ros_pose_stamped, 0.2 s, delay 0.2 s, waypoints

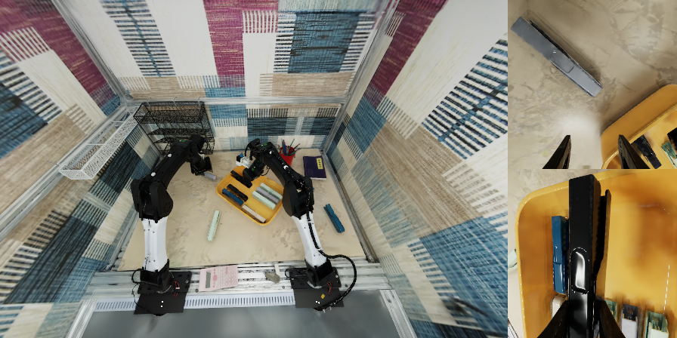R 424 -28 112, -6 48 -87, 70 -60 -38, 29. L 483 187 118, 19 -14 -97, 26 -95 19, 44. Camera -49 -65 794, 63 0 -78, -2 -100 -1
right_pose: {position: {x: 0.4236, y: -0.0281, z: 0.1116}, orientation: {x: -0.893, y: -0.374, z: -0.065, w: 0.242}}
right_gripper: {position: 0.0287}
left_pose: {position: {x: 0.4828, y: 0.1875, z: 0.1180}, orientation: {x: 0.983, y: 0.141, z: 0.085, w: 0.085}}
left_gripper: {position: 0.0438}

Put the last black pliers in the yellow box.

right_pose: {position: {x: 0.4211, y: -0.0240, z: 0.1165}, orientation: {x: -0.889, y: -0.379, z: -0.064, w: 0.251}}
right_gripper: {position: 0.0000}
left_pose: {position: {x: 0.5074, y: 0.2227, z: 0.1178}, orientation: {x: 0.932, y: 0.334, z: 0.116, w: 0.084}}
left_gripper: {position: 0.0441}
